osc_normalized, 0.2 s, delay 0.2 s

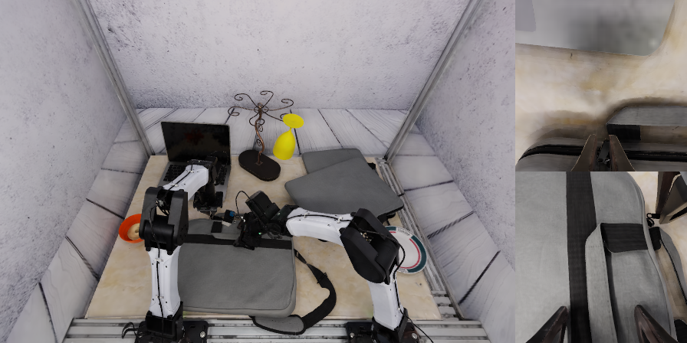R 289 124 69, 10 65 -76, 99 -16 0, 60. L 399 237 44, -2 1 -100, 4 -100 -1, 10. Camera -128 63 876, 66 0 -75, 0 -100 1

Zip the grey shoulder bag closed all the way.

[0.002, -0.002, 0.004, -0.001, 0.005, 0.001, 0.57, 0.000, 0.000, 0.000, 0.000, 0.000, 0.000, 1.00]
